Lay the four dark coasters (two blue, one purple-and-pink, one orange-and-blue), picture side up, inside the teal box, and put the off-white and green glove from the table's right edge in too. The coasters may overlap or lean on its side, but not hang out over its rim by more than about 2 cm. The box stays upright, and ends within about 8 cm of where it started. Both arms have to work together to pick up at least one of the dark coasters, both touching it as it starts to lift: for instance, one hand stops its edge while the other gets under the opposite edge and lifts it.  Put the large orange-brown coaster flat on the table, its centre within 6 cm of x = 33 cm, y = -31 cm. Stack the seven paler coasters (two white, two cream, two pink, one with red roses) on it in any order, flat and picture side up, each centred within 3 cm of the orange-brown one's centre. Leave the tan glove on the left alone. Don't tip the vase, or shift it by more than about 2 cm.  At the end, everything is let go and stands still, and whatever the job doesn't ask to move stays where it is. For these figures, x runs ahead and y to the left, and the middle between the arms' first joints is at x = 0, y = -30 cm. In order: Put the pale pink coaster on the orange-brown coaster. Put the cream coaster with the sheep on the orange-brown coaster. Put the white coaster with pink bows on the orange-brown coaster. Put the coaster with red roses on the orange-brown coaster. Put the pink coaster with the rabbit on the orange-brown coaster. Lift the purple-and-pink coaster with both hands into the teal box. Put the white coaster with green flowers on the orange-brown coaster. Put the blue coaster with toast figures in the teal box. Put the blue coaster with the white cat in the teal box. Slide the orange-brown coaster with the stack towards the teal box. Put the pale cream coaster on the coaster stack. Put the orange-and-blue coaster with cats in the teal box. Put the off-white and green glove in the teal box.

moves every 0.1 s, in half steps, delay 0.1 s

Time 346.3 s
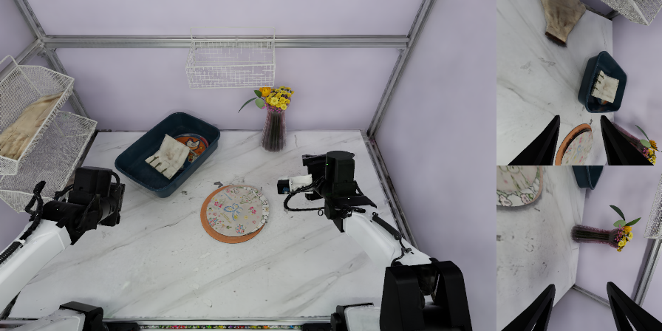C550 R538658386478549584487413548069 L407663364484573567517435574056

L498504490
L499504491
L498506494
L498508497
L498508497
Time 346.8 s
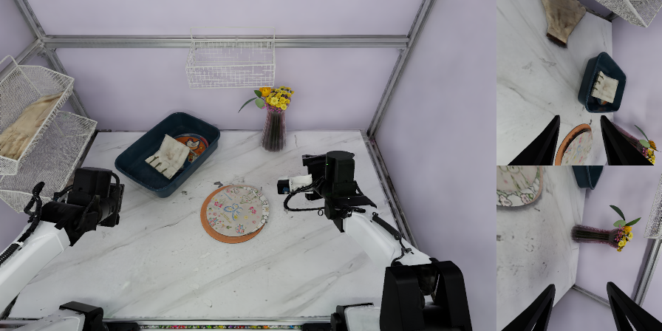C550 R538658386478549584487413548069 L407663364483572567517435574056

L499506498
hold
hold
hold
